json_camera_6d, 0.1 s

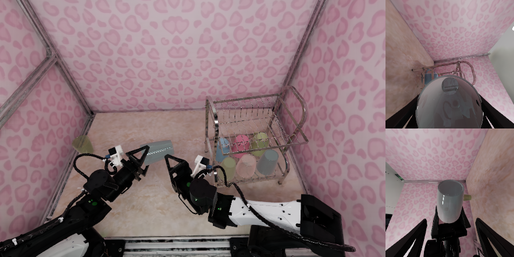R -79 128 696, -61 -57 54, 5 66 75, 85. L -167 93 727, 60 -66 46, 6 -54 -84, 79. Camera 875, -2 -64 -76
{"right": {"position": [-0.079, 0.128, 0.696], "rotation": [0.787, -0.492, 0.372, 0.054, 0.656, 0.753], "gripper": 0.085}, "left": {"position": [-0.167, 0.093, 0.727], "rotation": [-0.801, -0.526, 0.284, 0.057, -0.540, -0.840], "gripper": 0.079}}

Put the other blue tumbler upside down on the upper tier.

{"right": {"position": [-0.080, 0.126, 0.693], "rotation": [0.788, -0.486, 0.377, 0.042, 0.654, 0.755], "gripper": 0.086}, "left": {"position": [-0.167, 0.089, 0.722], "rotation": [-0.803, -0.525, 0.283, 0.045, -0.526, -0.849], "gripper": 0.039}}
